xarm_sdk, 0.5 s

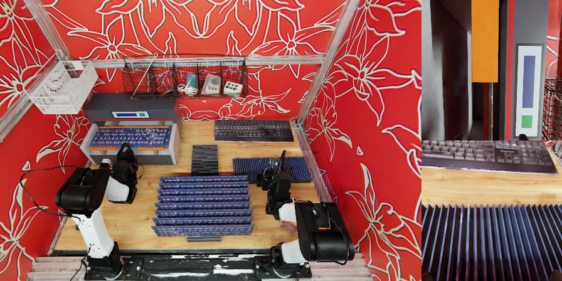R 355 -324 70, 89 -12 -45, -8 -99 11, 92. L 457 334 138, 95 31 1, -1 0 100, 37. Camera -125 -60 873, 64 1 -76, -1 -100 -2
right.set_servo_cartesian([354.8, -324.2, 70.3, 166.6, -62.7, 7.6])
right.set_gripper_position(850)
left.set_servo_cartesian([456.7, 333.6, 137.6, 89.6, 0.2, 108.3])
left.set_gripper_position(342)

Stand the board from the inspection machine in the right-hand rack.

left.set_servo_cartesian([471.9, 331.8, 137.2, 89.5, -0.4, 108.3])
left.set_gripper_position(344)
